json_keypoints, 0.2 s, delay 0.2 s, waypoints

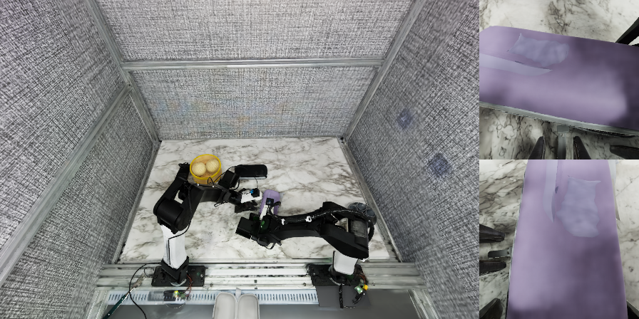R 215 -48 31, 66 -15 -74, -25 -97 -2, 92. L 278 -2 30, -7 -80 -60, -100 8 2, 22. Camera -144 50 885, 64 2 -77, 0 -100 -2
{"right": {"points": [135.4, -29.9, 119.2, 228.6, 5.8, 32.1, 200.5, -102.8, 29.8]}, "left": {"points": [286.8, 94.3, 101.3, 257.2, 0.0, 30.0, 298.8, -3.3, 29.3]}}

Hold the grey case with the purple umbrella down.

{"right": {"points": [137.1, -34.4, 112.9, 227.0, -3.6, 23.4, 201.9, -103.5, 23.1]}, "left": {"points": [285.8, 94.1, 101.6, 256.7, 0.1, 29.8, 298.7, -3.0, 29.1]}}
